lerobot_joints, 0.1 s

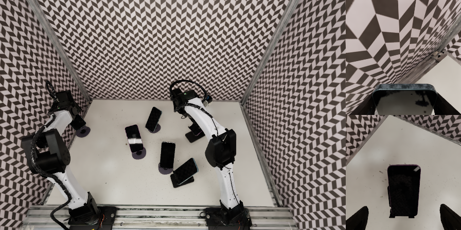R joints 28 126 128 -87 41 85, 436 -198 204, 35 -56 -75, -86 -52 -1, 97. L joints 19 111 87 -16 -25 -21, 483 549 178, 51 62 -59, 78 -63 1, 71. Camera -96 -47 869, 63 0 -78, 1 -100 1
{"right_j1.pos": 28.1, "right_j2.pos": 126.2, "right_j3.pos": 127.6, "right_j4.pos": -86.8, "right_j5.pos": 41.2, "right_j6.pos": 85.1, "right_grip.pos": 99, "left_j1.pos": 19.0, "left_j2.pos": 110.9, "left_j3.pos": 86.8, "left_j4.pos": -15.8, "left_j5.pos": -24.7, "left_j6.pos": -21.0, "left_grip.pos": 72}

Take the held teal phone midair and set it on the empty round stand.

{"right_j1.pos": 28.1, "right_j2.pos": 126.2, "right_j3.pos": 127.6, "right_j4.pos": -86.8, "right_j5.pos": 41.2, "right_j6.pos": 85.1, "right_grip.pos": 99, "left_j1.pos": 19.4, "left_j2.pos": 112.9, "left_j3.pos": 85.6, "left_j4.pos": -14.2, "left_j5.pos": -24.2, "left_j6.pos": -20.3, "left_grip.pos": 61}
